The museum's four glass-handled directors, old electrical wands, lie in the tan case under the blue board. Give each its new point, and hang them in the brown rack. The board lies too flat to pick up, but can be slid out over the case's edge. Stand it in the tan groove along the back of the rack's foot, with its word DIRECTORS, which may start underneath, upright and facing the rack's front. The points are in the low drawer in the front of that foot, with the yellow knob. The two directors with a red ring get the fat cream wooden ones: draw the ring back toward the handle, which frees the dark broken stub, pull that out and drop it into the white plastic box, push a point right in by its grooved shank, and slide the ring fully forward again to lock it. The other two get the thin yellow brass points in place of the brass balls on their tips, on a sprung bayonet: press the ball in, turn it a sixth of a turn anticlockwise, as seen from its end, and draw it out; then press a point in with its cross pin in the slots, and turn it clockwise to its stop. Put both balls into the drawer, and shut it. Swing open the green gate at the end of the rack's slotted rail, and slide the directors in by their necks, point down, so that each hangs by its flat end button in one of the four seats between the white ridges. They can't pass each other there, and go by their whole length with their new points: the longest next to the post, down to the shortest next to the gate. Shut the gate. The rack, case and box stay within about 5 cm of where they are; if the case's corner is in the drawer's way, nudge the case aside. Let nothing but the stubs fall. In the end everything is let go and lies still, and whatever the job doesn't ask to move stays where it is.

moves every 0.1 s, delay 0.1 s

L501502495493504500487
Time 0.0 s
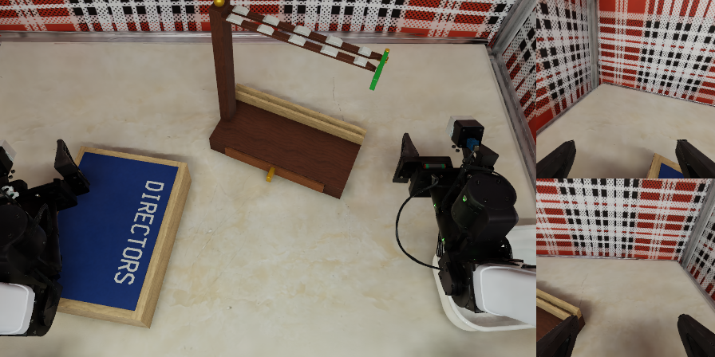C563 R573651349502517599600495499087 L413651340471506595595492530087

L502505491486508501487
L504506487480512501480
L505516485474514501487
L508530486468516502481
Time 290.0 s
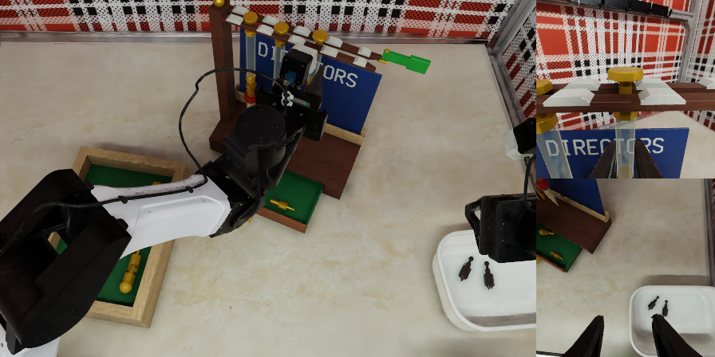C563 R573628306492581559599502510042 L523628364543495590590501457014

L495500503
L496500503
L496500503
L497500502
L497500502
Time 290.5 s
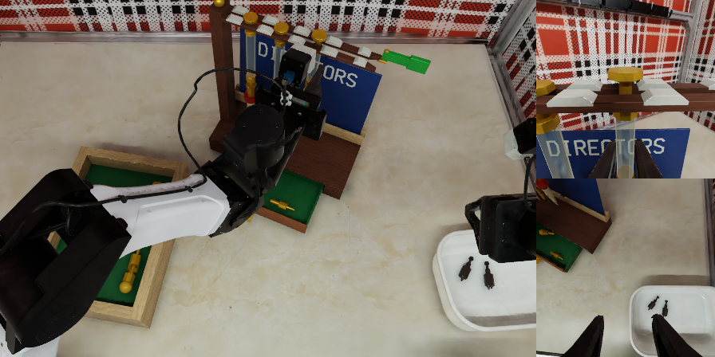C563 R573628306492581559599502510042 L523628365542494590591500458014

L497500502
L498500502
L498500502
L498500502
L498500501
L498500501
L498500501
L498500501
L498500501
L498500501
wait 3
L499504500
L499507499
L500507499
L503509498
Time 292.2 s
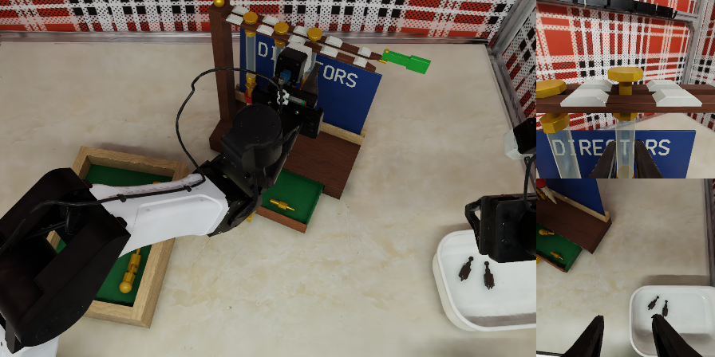C563 R573628306492581559599502510042 L521628365540494591592500460014

L506511496
L507511496
L509510495500503502490
L512510493500504502490
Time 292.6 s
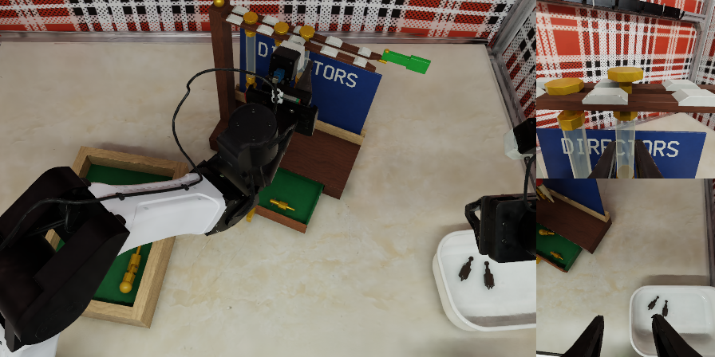C563 R573628306492581559599502510042 L518628366537493592593499462014

L513510493500504502490
L514510492500505502519
L515510492500505502519
L515511492499505502516
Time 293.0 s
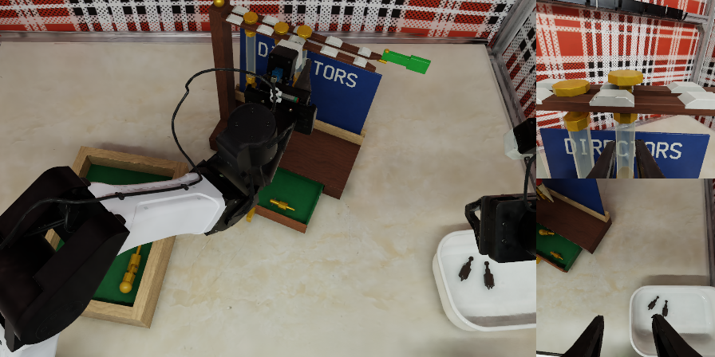C563 R573628306492581559599502510042 L518627367536492593593499464023

L513515494498504504500
L512517495497504504500
L511517496497504504500
L508517498497503504500
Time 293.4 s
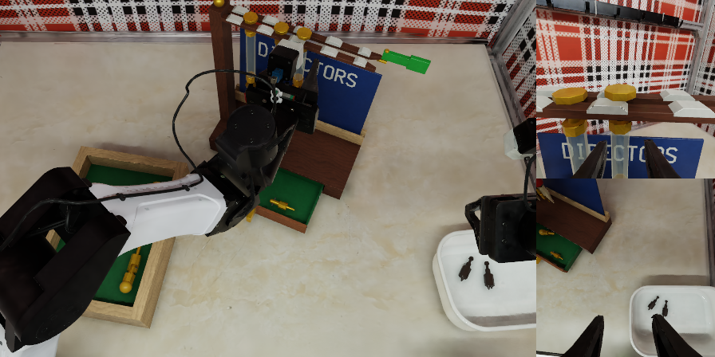C563 R573628306492581559599502510042 L520627366538490592592498461031

L504515500497502504500
L502511500498501503500
L501507500
L500505500
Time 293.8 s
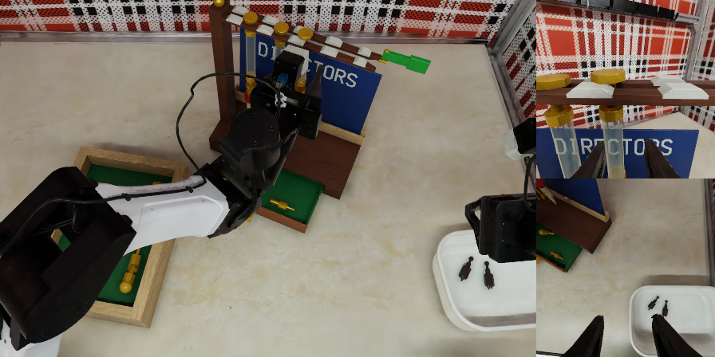C563 R573628306492581559599502510042 L521629365540492591592500460031

L500504500
L500503500
hold
hold
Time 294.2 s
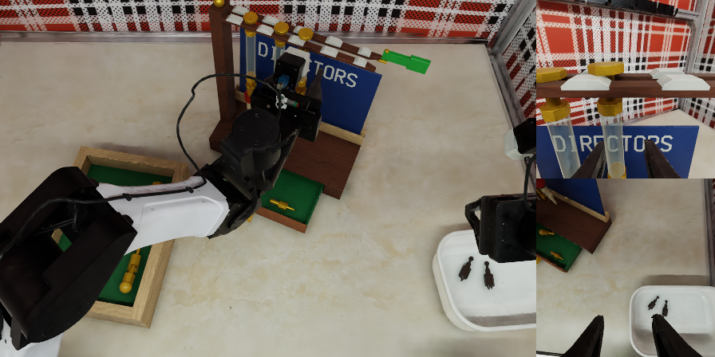C563 R573628306492581559599502510042 L521630365540493591591500460031

hold
hold
hold
L499499500500499500469
L499499500500499500469
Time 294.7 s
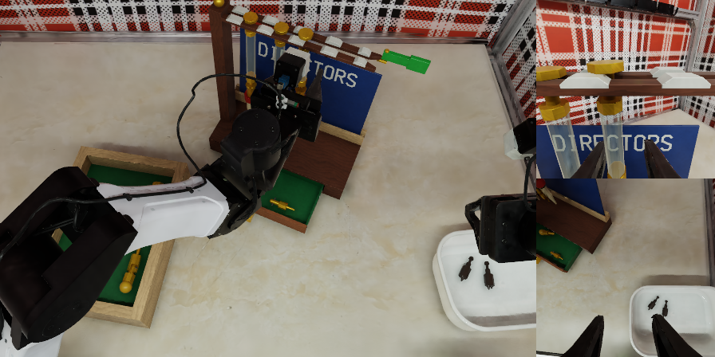C563 R573628306492581559599502510042 L521630365540494591592500460023

L500499500500500500487
L498495501501499499487
L498495501501499499487
L498493501
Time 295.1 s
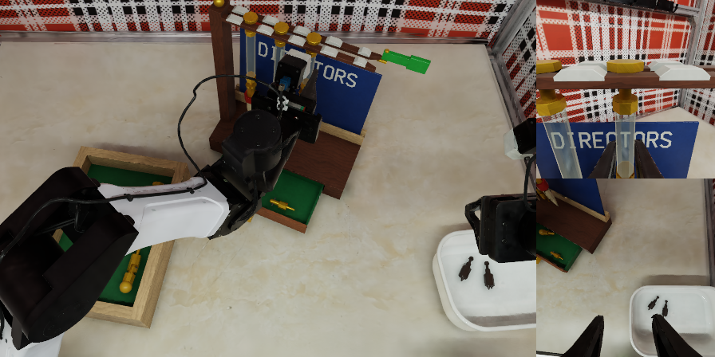C563 R573628306492581559599502510042 L521631365540495591591501460014

L499491501
L499489500
L499487500
L499487501
L499487501
L499487501
L499487500
L499487500
L499487501
L499488501
L499488501
L499488500
L499488500502500498490
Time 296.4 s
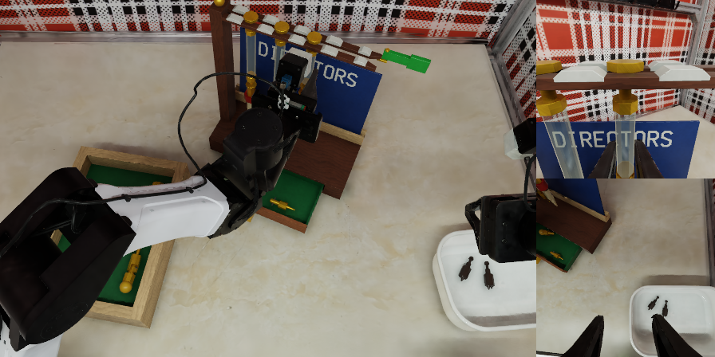C563 R573628306492581559599502510042 L521631365540497592592502460014

L499489500502500497490
L499489500502500497490
L499489500503500497490
L499489500503500497490
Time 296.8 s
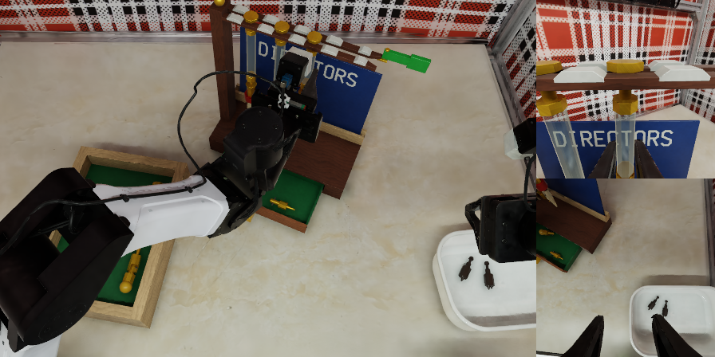C563 R573628306492581559599502510042 L521631365540497592592502460014

L499490500502500497490
L500490500502500497490
L500490500502500497490
L499491500502500497490
L499493500
L499494499
L500495499
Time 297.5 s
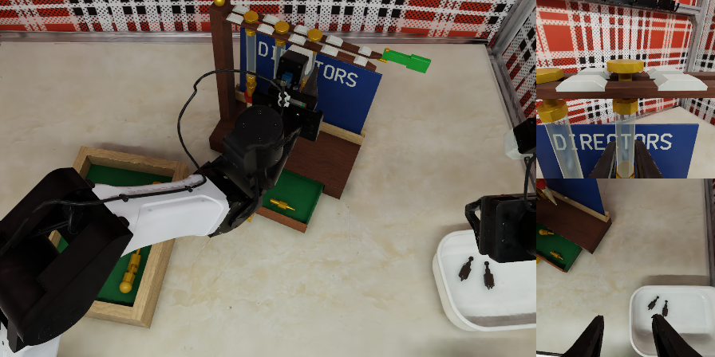C563 R573628306492581559599502510042 L521630365540496592592501460014

L500496499
L499498500
hold
hold
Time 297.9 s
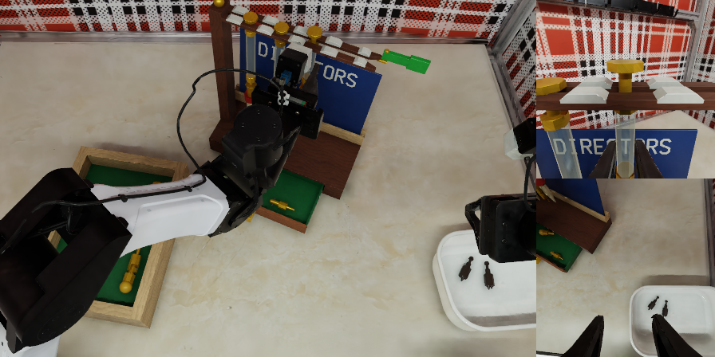C563 R573628306492581559599502510042 L521628365540494592592500460014

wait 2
L502502499
L503502498
L503501498
L502502499
L502505499
L502508499
L502508499
L502511499
L502513499
L502513499
L502512499
L502512499
L502512499
L502512499500500500519
L502512499500500501519
L501512499499500502516
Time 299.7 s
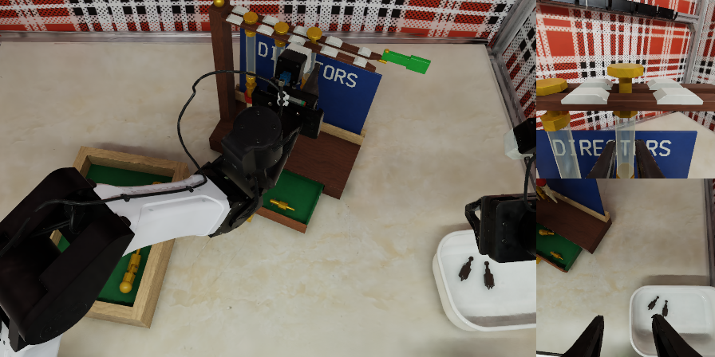C563 R573628306492581559599502510042 L521627365540490591592499460023

L502524500495500506500
L503531502493500508500
L502531502493500508500
L502528502493500508500
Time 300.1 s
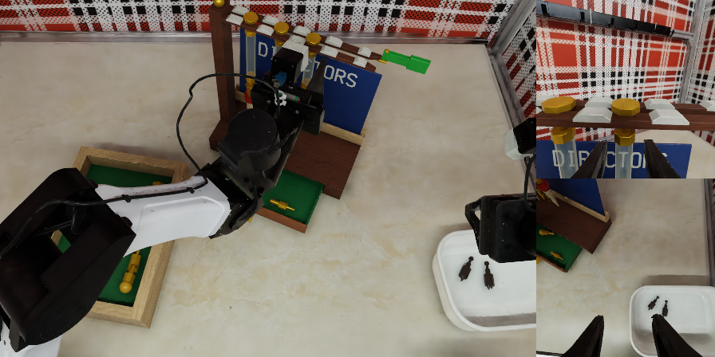C563 R573628306492581559599502510042 L521625365540486591591497460031

L502522502494500507500
L501513501496500505500
L501506501498500502500
L500502501
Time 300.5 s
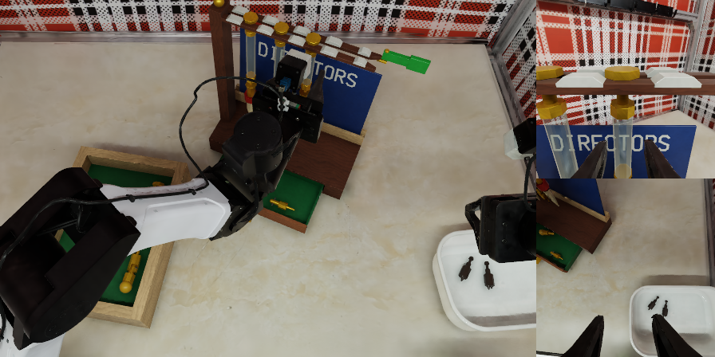C563 R573628306492581559599502510042 L521631365540493591592500460031

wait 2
L500498500
L500498500
L500498500
hold
L500498500
L500498500
L500498500
L500498500
L500497500
L500497500
L500498500
L500498500
L500498500
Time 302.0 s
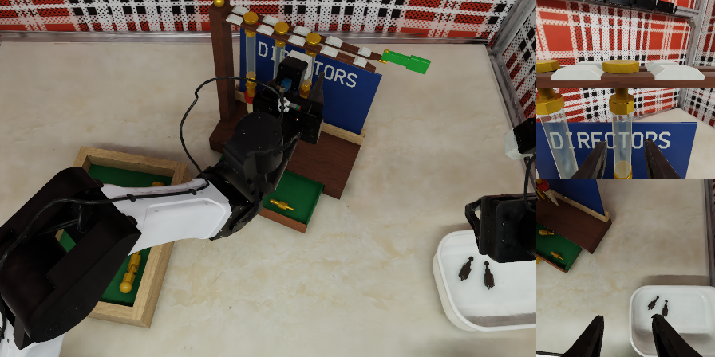C563 R573628306492581559599502510042 L521631365540494591592500460031

hold
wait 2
L495500489
L489502477
L483504469497500501500
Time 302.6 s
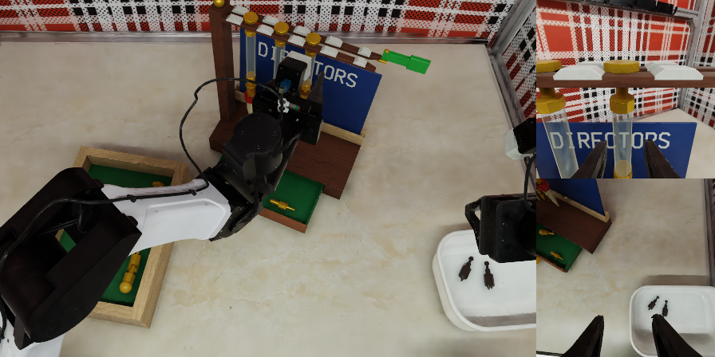C563 R573628306492581559599502510042 L521633364540494591591501460031

L478494466496499500500
L472482472493498499500
L466484477488496500500
L463497481481496504500
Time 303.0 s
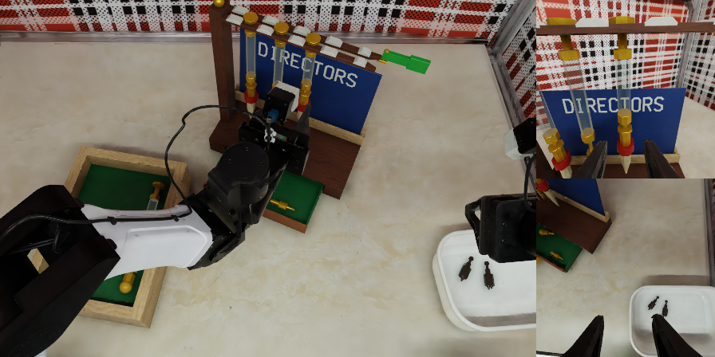C563 R573628306492581559599502510042 L515637354541502591591501459031

L461512483476495507500
L460523483472495509500
L457530482470495511500
L454533481469495512500
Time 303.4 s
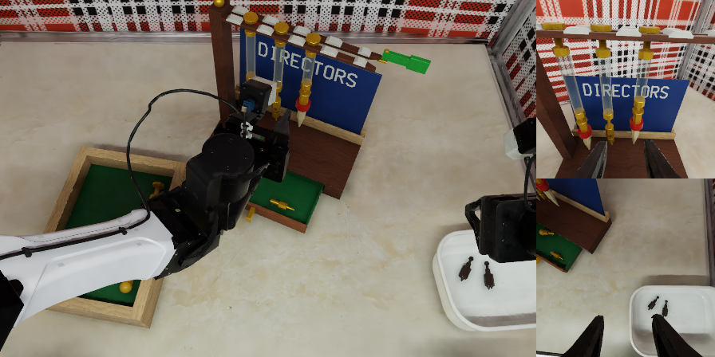C563 R573628306492581559599502510042 L507635348538520590593497462031

L454534479469496512500
L456532477469497511500
L457528476469497510500
L458522475470497509500
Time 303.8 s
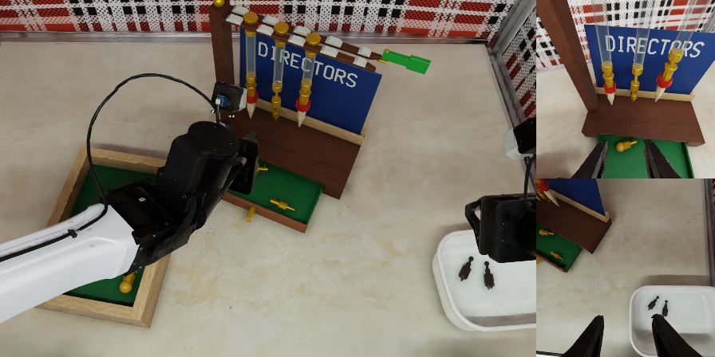C563 R573628306492581559599502510042 L494644343529549582595497468031

L459516474471497508500
L458515473471497507500
L458515472471497508500
L458516470471497508496
